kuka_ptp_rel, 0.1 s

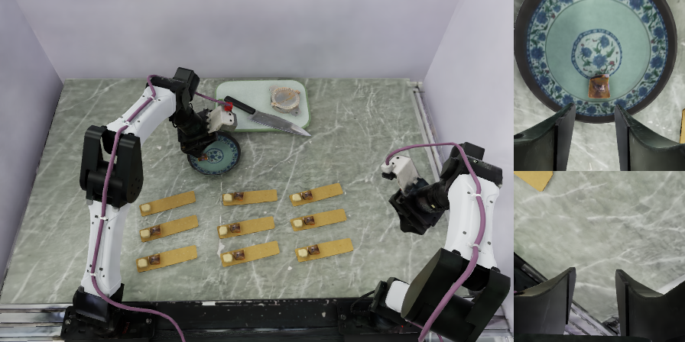R joints -27 71 57 -71 -22 -74, 190 -368 129, 25 29 -92, 74 -67 -1, 40. L joints -18 133 113 -60 22 63, 447 128 50, 5 -41 -91, -99 -13 0, 40. Camera -179 6 955, 52 -3 -85, -2 -100 3

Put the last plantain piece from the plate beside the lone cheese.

R: GRIP(39.6)
L: PTP_REL {A1 0.08, A2 0.05, A3 0.06, A4 -0.07, A5 0.23, A6 0.12}
L: GRIP(39.8)
